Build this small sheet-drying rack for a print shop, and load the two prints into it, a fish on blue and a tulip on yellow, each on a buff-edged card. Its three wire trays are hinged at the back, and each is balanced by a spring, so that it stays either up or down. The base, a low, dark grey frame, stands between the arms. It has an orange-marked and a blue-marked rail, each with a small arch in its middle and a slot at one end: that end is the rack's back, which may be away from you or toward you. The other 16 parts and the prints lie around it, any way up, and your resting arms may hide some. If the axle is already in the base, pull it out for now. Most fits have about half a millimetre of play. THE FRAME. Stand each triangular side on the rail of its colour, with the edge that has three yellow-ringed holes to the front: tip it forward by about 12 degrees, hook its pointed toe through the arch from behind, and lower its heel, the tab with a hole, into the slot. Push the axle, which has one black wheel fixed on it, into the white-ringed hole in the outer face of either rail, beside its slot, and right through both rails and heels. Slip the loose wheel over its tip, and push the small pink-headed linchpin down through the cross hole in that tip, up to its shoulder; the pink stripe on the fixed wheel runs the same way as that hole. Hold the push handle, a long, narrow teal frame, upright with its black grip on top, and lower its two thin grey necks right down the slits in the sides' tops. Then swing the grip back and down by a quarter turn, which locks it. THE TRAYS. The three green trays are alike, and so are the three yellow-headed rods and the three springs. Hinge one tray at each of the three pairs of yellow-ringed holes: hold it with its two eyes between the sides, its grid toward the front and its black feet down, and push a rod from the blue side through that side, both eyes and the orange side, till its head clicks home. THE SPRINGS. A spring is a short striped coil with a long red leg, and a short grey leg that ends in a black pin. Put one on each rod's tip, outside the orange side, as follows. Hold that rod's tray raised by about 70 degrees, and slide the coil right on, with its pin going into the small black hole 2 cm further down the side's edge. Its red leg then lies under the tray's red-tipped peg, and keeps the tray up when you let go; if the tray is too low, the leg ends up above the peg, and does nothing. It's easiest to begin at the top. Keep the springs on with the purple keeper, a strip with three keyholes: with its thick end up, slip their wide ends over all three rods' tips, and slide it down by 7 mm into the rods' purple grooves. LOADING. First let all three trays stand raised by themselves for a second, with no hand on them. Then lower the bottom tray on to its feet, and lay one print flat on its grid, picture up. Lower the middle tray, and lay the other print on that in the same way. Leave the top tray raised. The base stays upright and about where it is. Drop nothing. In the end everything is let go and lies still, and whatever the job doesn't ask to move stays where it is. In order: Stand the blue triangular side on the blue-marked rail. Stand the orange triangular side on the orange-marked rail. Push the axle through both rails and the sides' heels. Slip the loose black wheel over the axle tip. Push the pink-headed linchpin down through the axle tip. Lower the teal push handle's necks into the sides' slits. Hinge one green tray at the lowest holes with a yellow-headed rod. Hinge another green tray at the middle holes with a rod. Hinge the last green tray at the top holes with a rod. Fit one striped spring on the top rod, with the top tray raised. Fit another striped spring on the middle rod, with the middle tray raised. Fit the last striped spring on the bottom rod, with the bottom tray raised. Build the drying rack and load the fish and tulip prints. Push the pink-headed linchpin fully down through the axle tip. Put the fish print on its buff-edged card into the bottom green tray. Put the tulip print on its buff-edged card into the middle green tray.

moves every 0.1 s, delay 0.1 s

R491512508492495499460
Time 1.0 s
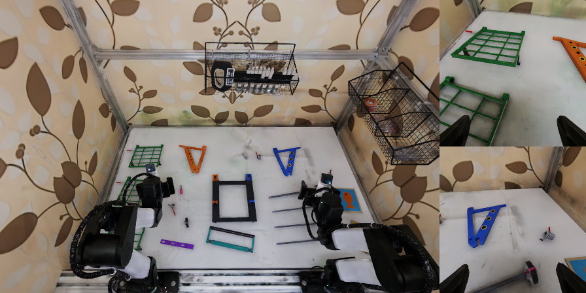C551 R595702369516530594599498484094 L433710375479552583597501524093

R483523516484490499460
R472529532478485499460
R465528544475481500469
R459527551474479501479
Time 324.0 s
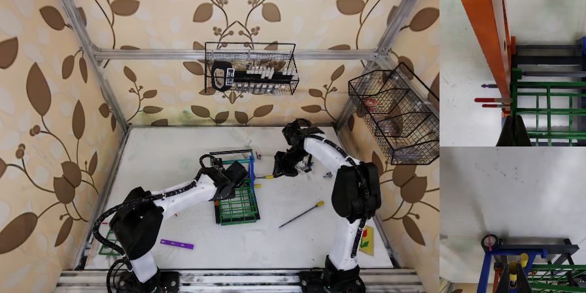C551 R555702377465594497510500401006 L499700358495590544599500511003

R488504499
R487503499
R486503498
R486504498
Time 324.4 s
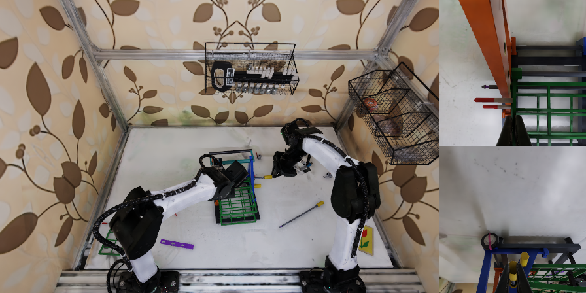C551 R554701377466594497510501401006 L499700359495590544599500511003

R488504498
R489504499
R487504498
R486504497
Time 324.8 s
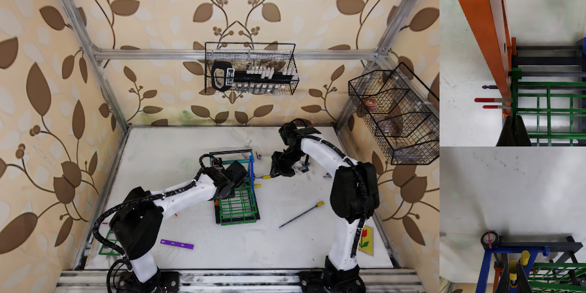C551 R553701377466594498509501400006 L499700359495590544599500511003

R484504497
R500500500500500500500 L500500500
hold
hold
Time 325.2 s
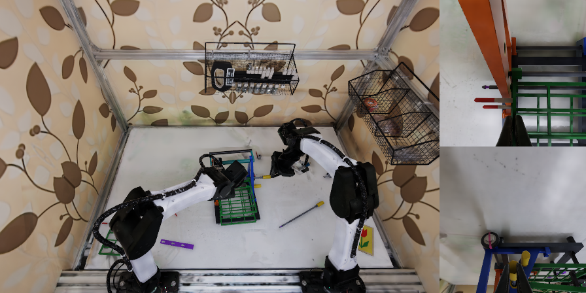C551 R553701377467594498509501400006 L499700359495590544599500511003

R497500500
R498502500500499502500 L501500499
R500504500499498503500 L501499497500501500497
R500504500499498502500 L501499498
R501504500 L501499498
R498504499 L501499498
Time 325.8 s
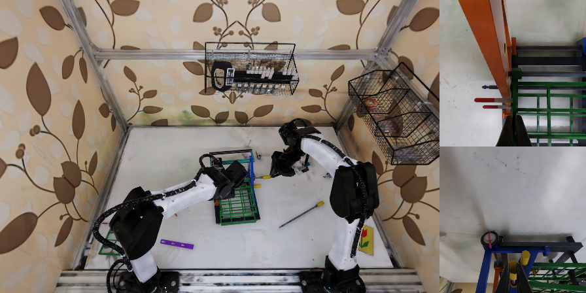C551 R553702377465594497511501401006 L499700359495590544599500511003

R494503499 L501499498
R493503499 L501499498
R493503499 L501499498
R491503499 L501499498
R490503498
R488503498
R487503498
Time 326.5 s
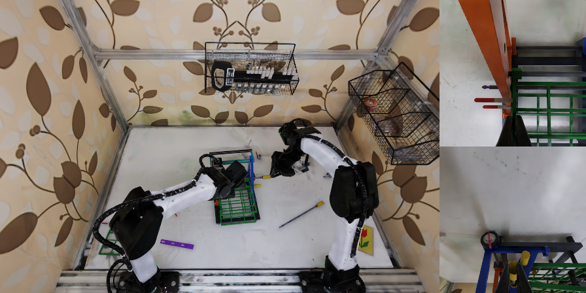C551 R553702377466594497510501401006 L499700359495590544599500511003

R486503498
R485503498
R484503498
R485503498
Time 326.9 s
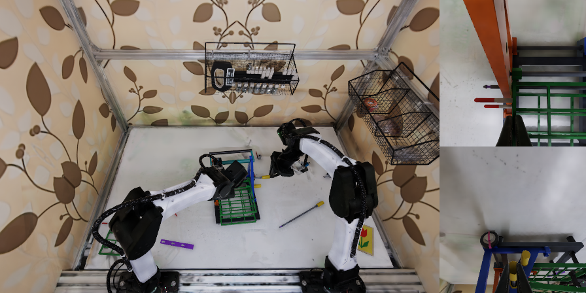C551 R551702377466594497511501401006 L498700359495590544599501511003

R490503498
R495503499
R496502500
R497502500
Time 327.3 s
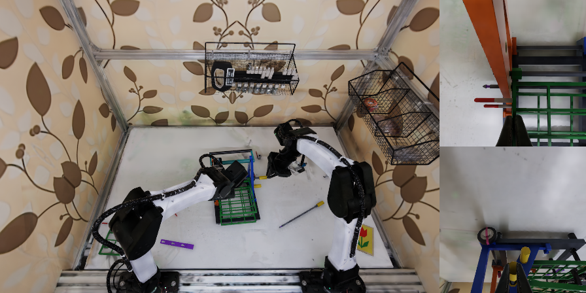C551 R549702377465594496511500401006 L499700358495590544599501511003

R497502500
R497502500
R497502500
R497502500
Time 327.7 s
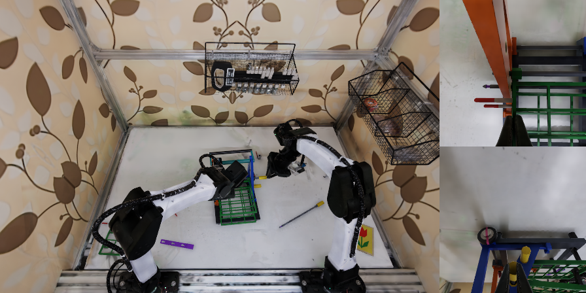C551 R549702377465594496510500401006 L499700358495590544599501511003

R499502500
hold
R502499500
R502499499
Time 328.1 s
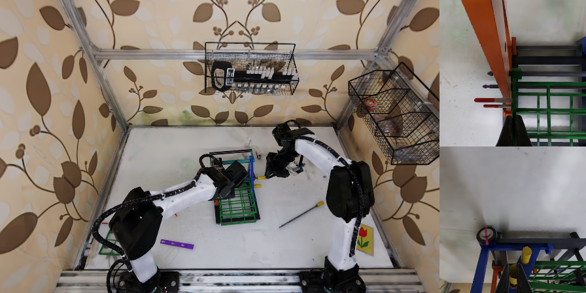C551 R548703377466594496511500401006 L499700358495590544599501511003

R502499499
R502499499
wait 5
R499499499
R496499498
R493499497
R491499497
R489499496
R487498496
R487498496
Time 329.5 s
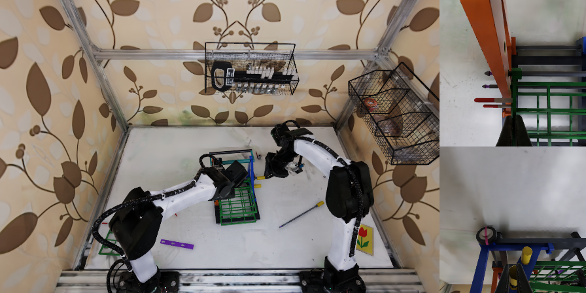C551 R546703377466594497510501401006 L499700358495590544599500510003

R488498497
R488498498
R486498497
R487498497
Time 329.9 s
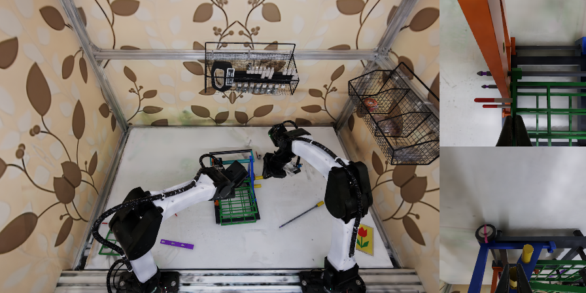C551 R544703376467594497510500401006 L499700359495590544599500510003

R490498499
R491498499
R491498499
R491498499
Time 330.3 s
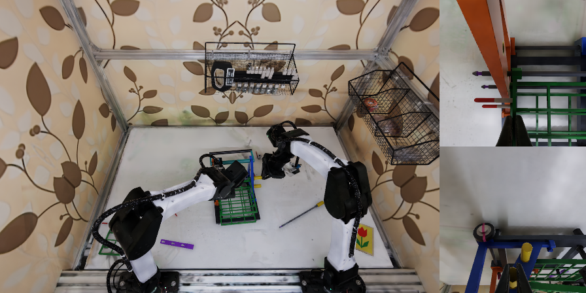C551 R544703376467594497510500400006 L499700359495590544599500510003

R492498499
R492498499
R495499500
R496500500
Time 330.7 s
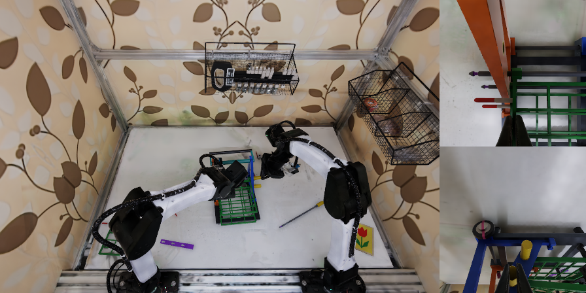C551 R543702376467594497510500401006 L499700359495590544599500511003

R496500500
R496500500
R497500500
R497500500
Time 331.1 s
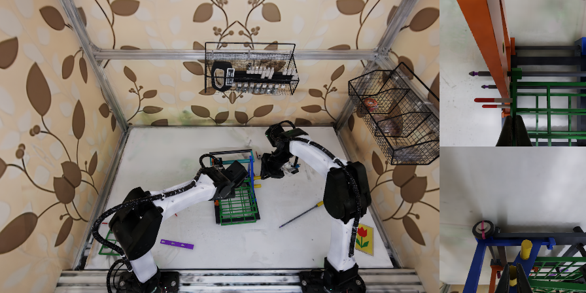C551 R543702376467594497510500401006 L499700359495590544599500511003

R497500500
R497500500
R497500500
R497500499
R500500500 L500500502503499500497
R504500500 L501499505506498499497
R507500501 L501501503507499500497
R511500501 L501501502507499500497
R512500501 L501501501504499500497
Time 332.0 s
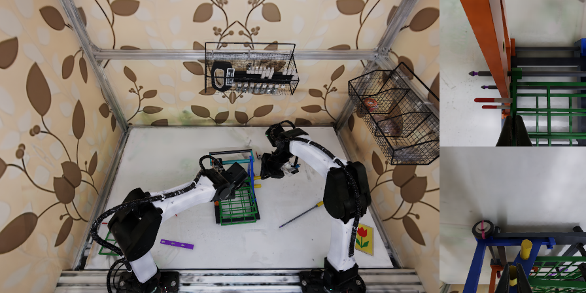C551 R543702376466594496510500401006 L499701358495588547599500511003

R514501501 L500501500
R514501501 L500501500501500500514
R514502501501501497500 L500501500501500500510
R514502501501501496500 L500501501501500500507
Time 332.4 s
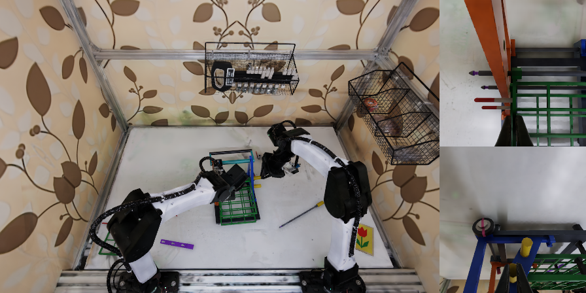C551 R543702376463593496511500401006 L499701358495587548599500511014

R514502501501502496500
R514503501501502496500
R514502501501502496500
R513502500501501496500
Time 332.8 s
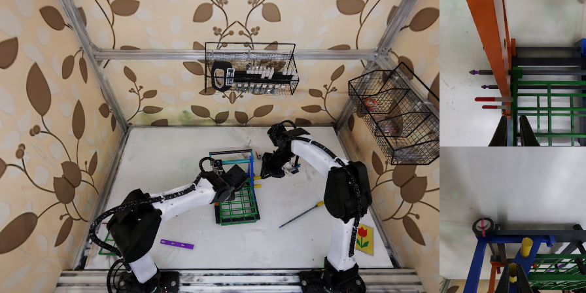C551 R543702376463593496511500401006 L499701358495587548599500511013

R511501500500501496500
R511500500501501497500
R509498500501501497500
R506498500
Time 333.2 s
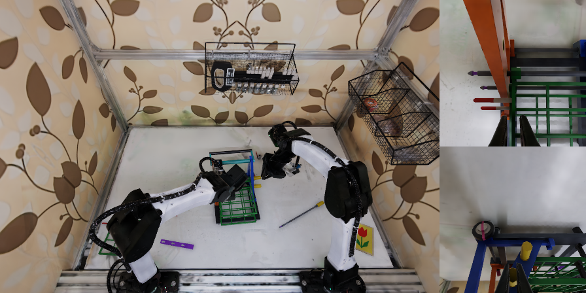C551 R545703376464593495511499401006 L499701358496587549599499511013

R503496500
R501496500
R500497500
hold
